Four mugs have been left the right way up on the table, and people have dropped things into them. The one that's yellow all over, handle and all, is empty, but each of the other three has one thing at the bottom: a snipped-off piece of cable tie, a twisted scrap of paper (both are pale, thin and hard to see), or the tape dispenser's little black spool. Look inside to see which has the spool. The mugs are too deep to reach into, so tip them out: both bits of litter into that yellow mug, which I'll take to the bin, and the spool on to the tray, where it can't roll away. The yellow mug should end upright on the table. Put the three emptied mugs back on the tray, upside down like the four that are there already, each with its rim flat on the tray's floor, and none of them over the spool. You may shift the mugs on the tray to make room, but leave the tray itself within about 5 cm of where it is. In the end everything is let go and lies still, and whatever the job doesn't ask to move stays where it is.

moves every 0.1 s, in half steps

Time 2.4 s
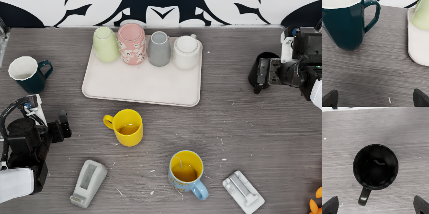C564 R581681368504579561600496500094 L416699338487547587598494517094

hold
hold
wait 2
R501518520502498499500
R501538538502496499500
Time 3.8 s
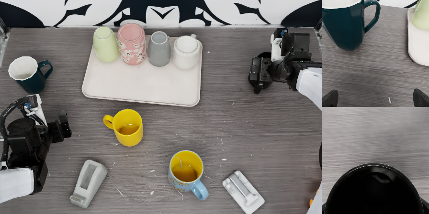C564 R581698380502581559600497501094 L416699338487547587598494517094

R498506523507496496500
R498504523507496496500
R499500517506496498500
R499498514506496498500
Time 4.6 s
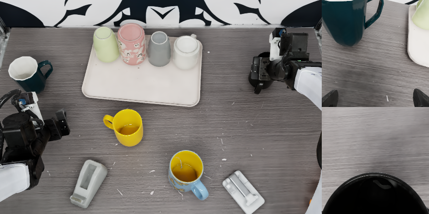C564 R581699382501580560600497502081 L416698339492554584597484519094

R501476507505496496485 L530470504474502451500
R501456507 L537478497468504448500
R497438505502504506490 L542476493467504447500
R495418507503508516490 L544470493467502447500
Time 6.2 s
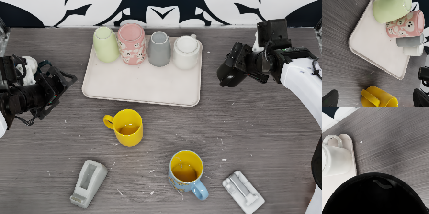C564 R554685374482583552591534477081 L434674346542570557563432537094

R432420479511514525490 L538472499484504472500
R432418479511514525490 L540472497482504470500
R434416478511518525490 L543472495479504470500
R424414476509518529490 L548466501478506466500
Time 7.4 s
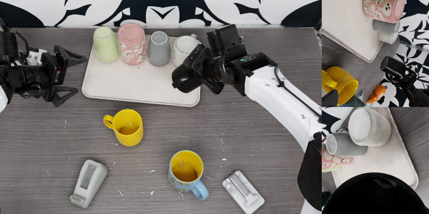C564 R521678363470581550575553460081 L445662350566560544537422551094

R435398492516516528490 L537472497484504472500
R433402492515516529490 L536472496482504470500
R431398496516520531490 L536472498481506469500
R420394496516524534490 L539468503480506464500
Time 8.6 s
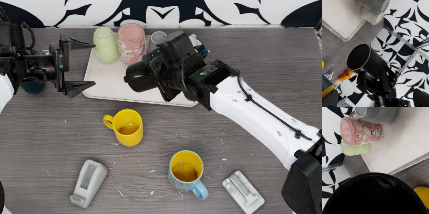C564 R493668355459573554551568447081 L454655352584542535510425565094

R458426515515518532490 L523488499486506475500
R459426514515516529490 L522494494487506479500
R464426513516514528490 L520498493489508481500
R464426513515516532490 L520500493486508478500
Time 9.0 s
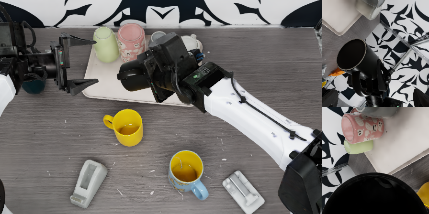C564 R488667354457571555543570443081 L455652353587535533504427568094

R465426514516518537490 L520500493484508472500
R465428514514520541490 L522500494481508469500
R468434512514520538490 L522498494482508470500
R477442510513514531490 L517496496489508478500
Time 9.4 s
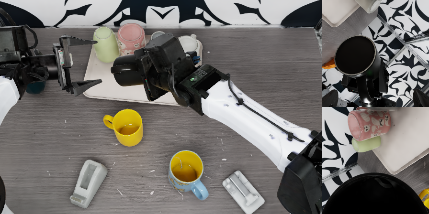C564 R485665355453566558531574440081 L457653354591527531496431573094

R484448506514510522490 L513494494493508485500
R488446508514508519490 L512496492495508488500
R491446508514508517490 L512500492495506491500
R490446506516506515490 L511504491495506494500
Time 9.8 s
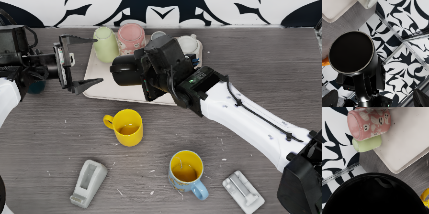C564 R484665355453565559528575439081 L457652354592524530494432573094

R490446506516506515490 L509504492496506495500
R491446505515504514490 L505504496
R493448504513502512490 L503502497
R498452504511502509490
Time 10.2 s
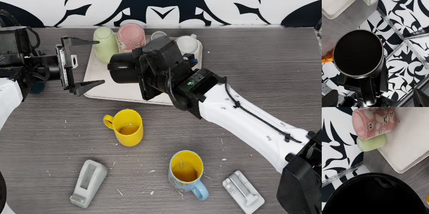C564 R483663356452562562524578442081 L458653353593523528494433574094

R501458502509502508490
R503470500507500505490
R500486500
hold
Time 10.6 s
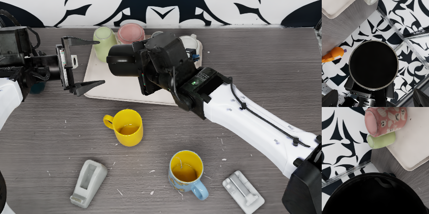C564 R483657356450557565520581445081 L458653353593523528494434575094

R499514498
R500514497
R502514499
R499512498
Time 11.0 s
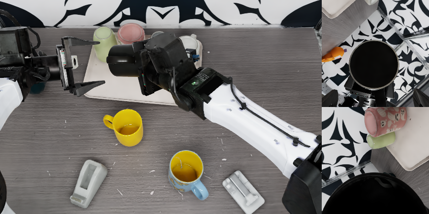C564 R483657356450557565520581445081 L458653353593523527494434575094

R499512498
R500510500
R500510500
R500510500
R499510498
R500510500 L522504507
R500508500 L545510512
R500508500 L561516516503498503500
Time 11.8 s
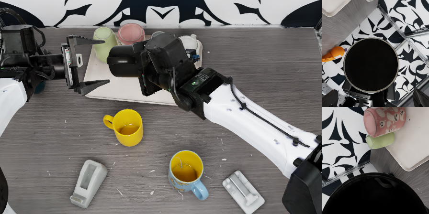C564 R483658356450557565521581445081 L463652353594522526496433574094

R498506501 L562526520
R498506501 L549528526500492503500
R498506501 L539530530498490501500
R498504501 L528528529496490501500
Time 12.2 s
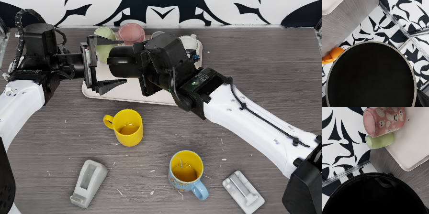C564 R483658356450558565521581445081 L473654354594523525497432573094

R498504501 L524526524496490501500
R498504501 L517522522496492501500
R498504501 L515518521498492501500
L511518519498492501500
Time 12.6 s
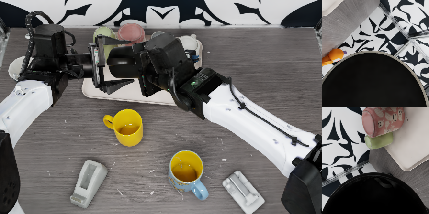C564 R483659356450558564522580444081 L477656356594523525497433574094

L510514518500494500500
L506510516500494500500
L502510514498494501500
L499510514498494501471
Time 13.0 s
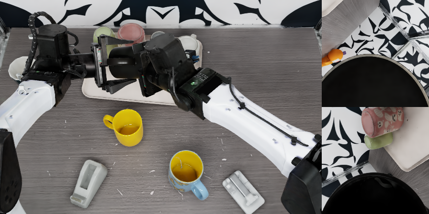C564 R483659356451558565522580444081 L478656356594523525496433574088

L499510514498494501471
L499508511501496502483
L499506511503494500485
L499506511503494500485
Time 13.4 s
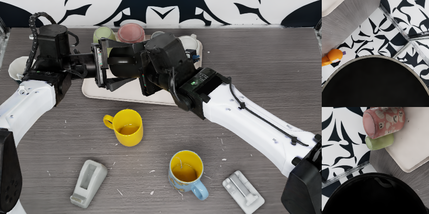C564 R483659356451558565521581445081 L478656357594523526496433575081

L499506511501496502485
R497500497498500501514 L497506508
R496500495498500501513 L495506507
R496500495498500501511 L497504505
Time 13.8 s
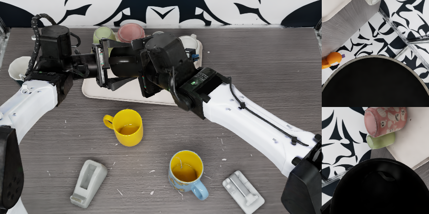C564 R482658356450557565521581445093 L478659359593525528494434575081

R502504496 L499490496
R504504499 L501484492506504498490
R504504499 L501482492506504498490
R515494487 L501484492506504498490
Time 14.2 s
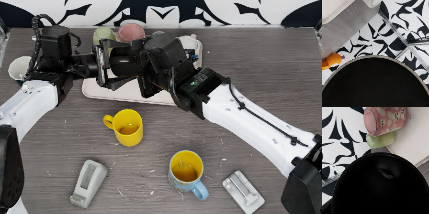C564 R482658356449557565521581445093 L478659359592525529494434575081

R523484475 L501484492506504498490
R536470456 L501484492504504499490
R550458441 L501484492
R557456435 L489490481500508500490
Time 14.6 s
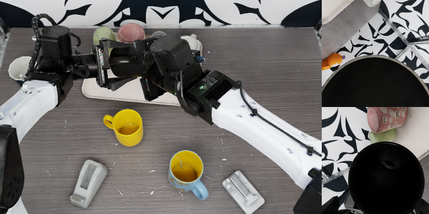C564 R485651351448555565519582446093 L478659359593525528495433575081

R560466435495502494500 L477496470494510502490
R563492456492502491500 L461504455490512504490
R567516477490502488500 L444506448490512504490
R553538488487502485500 L434508438493512504490
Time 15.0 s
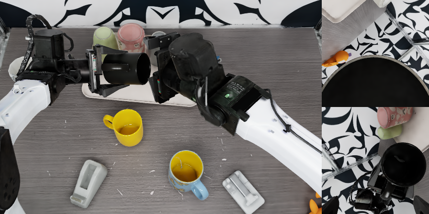C564 R491641345446551567516584449093 L472662354593528523500436577081

R540548494487502485500 L434512430491514502490
R529548494490500485500 L443516428490514501490
R522544492491500487500 L450516430489516499490
R522542492491500487500 L459510435487514498490
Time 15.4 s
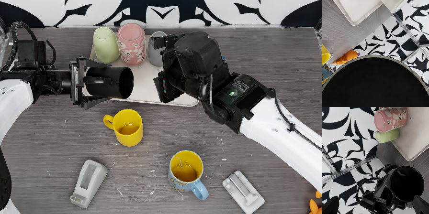C564 R493642345447553566517583447093 L461667346592534519506439579081

R520536493492500488500 L467500444489514496490
R518532493494500490500 L474498454489512494490
R512518495496500493500 L484496466489510491490
R509506498 L488504471485508489490
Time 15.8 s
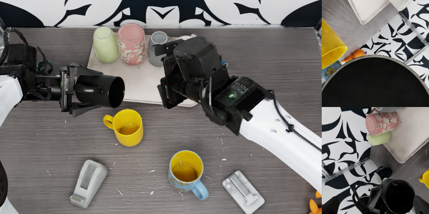C564 R495647344450558564521580444093 L457667341592537516512437577081

R504498502 L492510475481508490490
R501496502 L490508479480506489490
L489506481481506490490
L489504481481504490490
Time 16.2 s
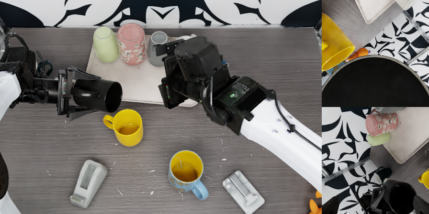C564 R496647344450558564522580444093 L455669340592537512515438577081

L490506479478504490490
L493506480478502490490
L496504483478502490490
L498500486478500490490
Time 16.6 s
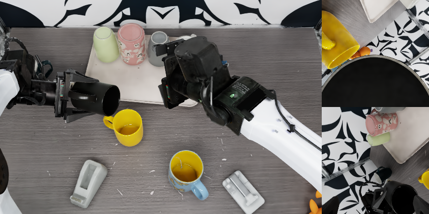C564 R496647344450558564522580444093 L454670338592537510517438577081

L499498490479500491490
L499498493479498491490
L499498493479498491490
L499500493478498490490
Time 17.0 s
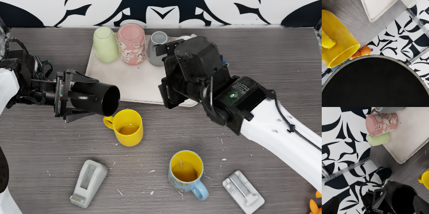C564 R496647344450558564522580444093 L454670338592537509517438577081

L501500492481498490490
L502496490484498490490
L502492490488498492490
L505490493492498494490
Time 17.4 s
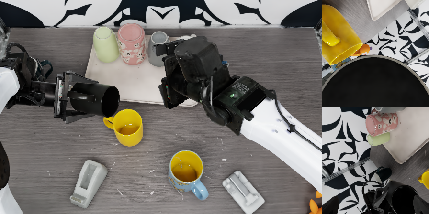C564 R496647344450558564522580444093 L453670337593536507515444581081

L503492497
L502496499
hold
hold
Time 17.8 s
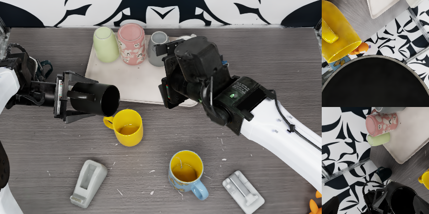C564 R496647344450558564522580444093 L454670337594534508514445582081

hold
L504502505515506503490
L511504509532514504490
L515506514546520505490
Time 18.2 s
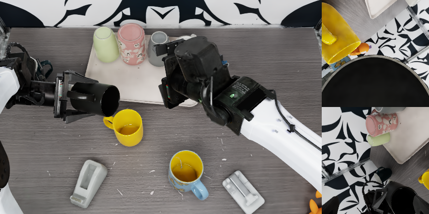C564 R496647344450558564522580444093 L453670338594534508515440578081

L517508517552522505490
L522512513554524504490
L525514507556526504490
L525512507559528504490
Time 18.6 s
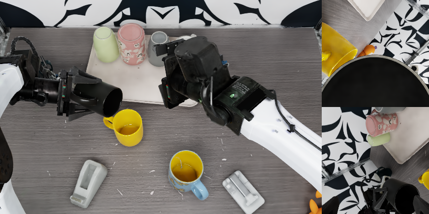C564 R496647344450558564522580444093 L455671339594534506524424560081

L525512507559528504490
L524510506561526503490
L523510502558526503490
L523508502559526502490
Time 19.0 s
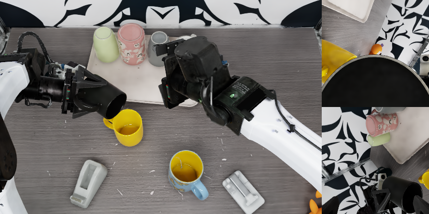C564 R496647344450558564522580444093 L458672340594534505531412536081

L523508502561526503490
L524504500561526503490
L524500498562526502490
L523498496562526502490
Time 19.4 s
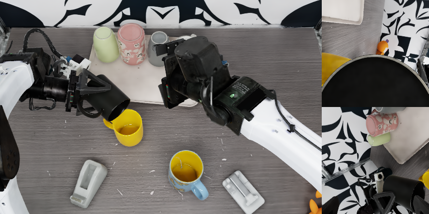C564 R496647344450558564521580444093 L460672339594534503533407512081

L523494496564526500490
L523492493564526500490
L522490492564526500490
L522488489564526500490
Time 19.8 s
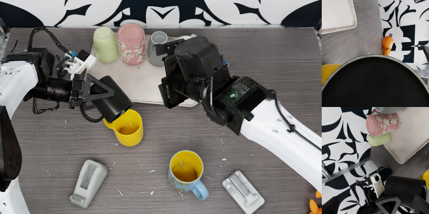C564 R496647344450558564521580444093 L462672338594534502533407484081

L522486486565526499490
L521484485565526499490
L520482480565526499490
L520480477565526499490
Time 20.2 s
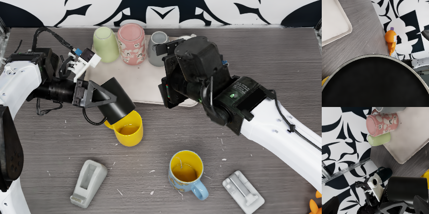C564 R496647344450558564521580444093 L464673337594533500530415457081

L520478475567526498490
L521478472567526498490
L522478470567526498490
L521480472565526496490
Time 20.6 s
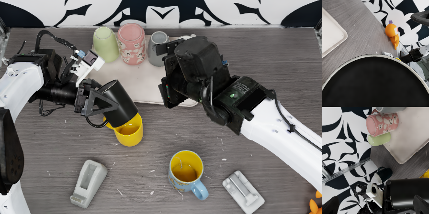C564 R496646344450558564521580444093 L466672334595532498522431431081

L522480473565526496490
L517490496560520509490
L513498512555514524490
L516496513553508536490
